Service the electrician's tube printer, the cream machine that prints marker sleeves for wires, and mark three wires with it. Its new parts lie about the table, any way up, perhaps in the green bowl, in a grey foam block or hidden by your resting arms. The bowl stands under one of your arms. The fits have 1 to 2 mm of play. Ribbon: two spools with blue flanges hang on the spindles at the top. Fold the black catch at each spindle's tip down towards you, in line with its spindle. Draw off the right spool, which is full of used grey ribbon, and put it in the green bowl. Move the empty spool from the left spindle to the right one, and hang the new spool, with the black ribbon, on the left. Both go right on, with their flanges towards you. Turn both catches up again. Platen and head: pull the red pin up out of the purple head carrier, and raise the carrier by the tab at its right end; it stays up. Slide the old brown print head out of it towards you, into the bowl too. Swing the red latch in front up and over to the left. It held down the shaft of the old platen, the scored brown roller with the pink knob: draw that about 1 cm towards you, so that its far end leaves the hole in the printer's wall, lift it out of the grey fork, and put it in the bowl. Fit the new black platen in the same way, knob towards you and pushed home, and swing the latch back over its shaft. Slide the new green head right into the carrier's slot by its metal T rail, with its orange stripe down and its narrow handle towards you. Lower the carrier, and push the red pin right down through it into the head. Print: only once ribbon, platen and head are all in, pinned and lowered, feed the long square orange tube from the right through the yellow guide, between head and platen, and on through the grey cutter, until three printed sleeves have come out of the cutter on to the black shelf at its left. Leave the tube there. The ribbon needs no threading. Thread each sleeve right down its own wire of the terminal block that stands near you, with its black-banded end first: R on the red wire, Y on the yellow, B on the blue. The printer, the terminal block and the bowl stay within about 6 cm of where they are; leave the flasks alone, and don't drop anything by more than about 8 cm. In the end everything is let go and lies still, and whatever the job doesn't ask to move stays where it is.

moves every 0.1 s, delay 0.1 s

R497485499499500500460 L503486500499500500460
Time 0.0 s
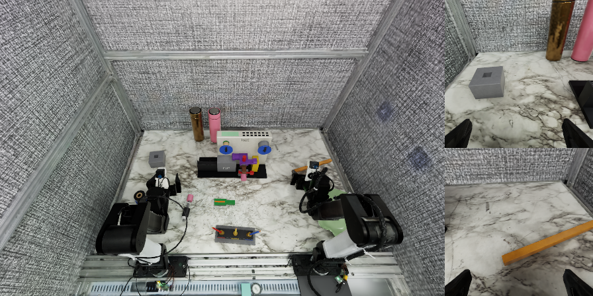C551 R589703379507535593600502492093 L425696370491522597599507508093

R494469498499500500460 L506472499499500500460
R483462496498499500460 L519466499497501499460
R473463495496499501468 L531473500493501498468
R472482492491500501477 L532495498487500498478
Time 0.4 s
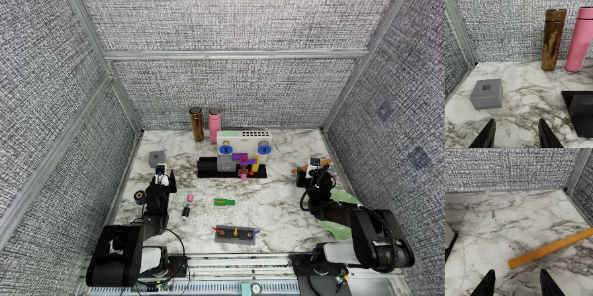C551 R585693378505533594600502494037 L430685370494518598600507505036

R474493488487502500493 L530507495483497499493
R475493486487503500500 L529506493483496499500
R472487486488503500500 L532497494485496499500
R482487489492504500500 L521493495490495499500
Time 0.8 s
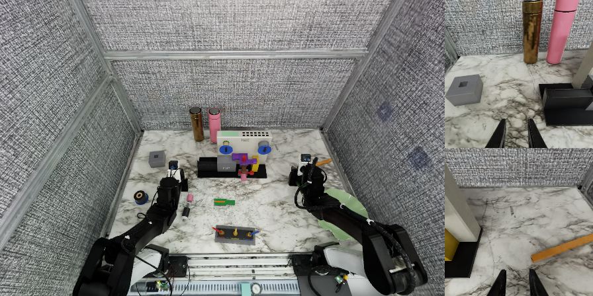C551 R573688375501542591600502499022 L444684370499531595600506499022

R483486489492505500500 L519493495491494499500
R481486488491505500500 L523493494490494499500
R474480488491504500500 L533488494490496499500
R481481491494504500500 L524489496492496499500
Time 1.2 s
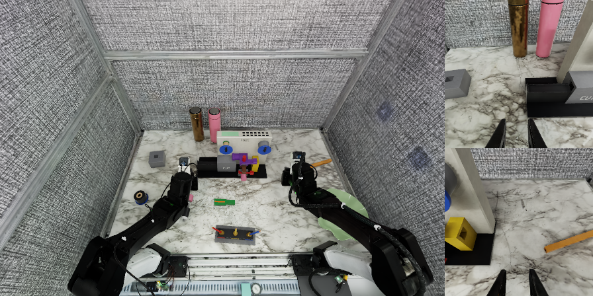C551 R563684372500550586600501500022 L455682368500540592600505498022

R483484489493504500500 L521493495491495500500
R481488487492504499500 L523495494489495500500
R474483487491503499500 L533490494489496500500
R480485491493503499500 L524490495492496499500
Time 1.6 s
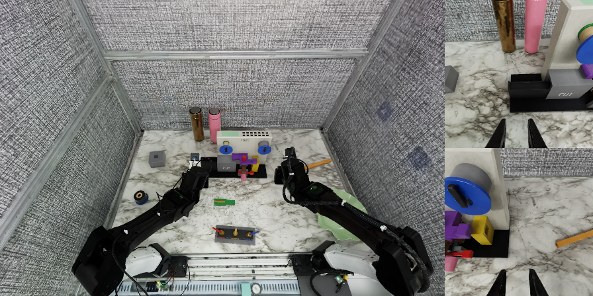C551 R554678369498556583600502501022 L467679367501548588600504497022

R484487491493504499500 L521492494492496500500
R484489489492504498500 L523494493490496501500
R478485488492504498500 L534490493490497500500
R483486491495503499500 L525490494492497500500
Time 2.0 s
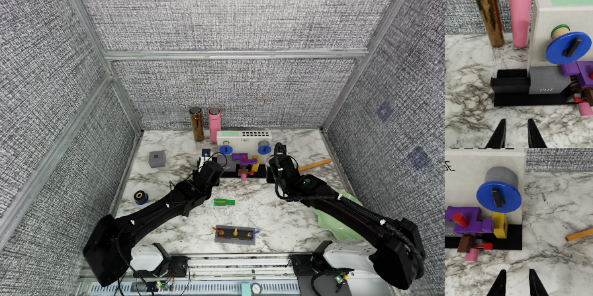C551 R544674366497562579600502502022 L478676367502556583600502496022

R493490501496504499500 L521491493492496500500
R501495509497504498500 L518493494492496502500
R500493515498504498500 L523491495492497501500
R499492516499503499500 L520492494493498501500
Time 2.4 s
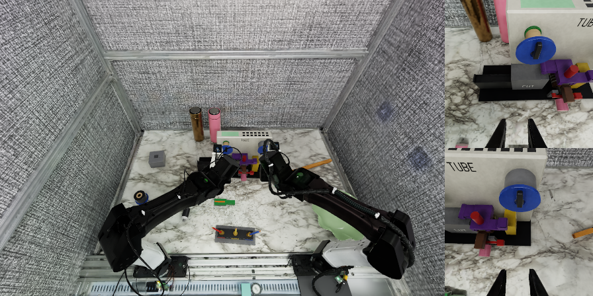C551 R539672366498565576600502502022 L488673366503562578600500496022

R500492511 L509496494495497502500
R501493506 L504498500496498502500
R502494502 L501499505497498502500
R501494502 L502496509
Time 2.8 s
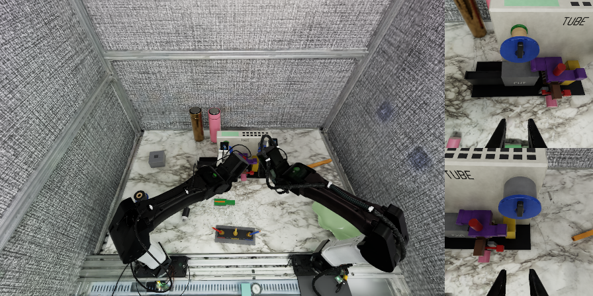C551 R539671369499566575600501500022 L493671365503566575600500497022

R501494502 L503495508
R501493503 L502495509
R501495502 L501495509
R501497501 L501496510499499501500
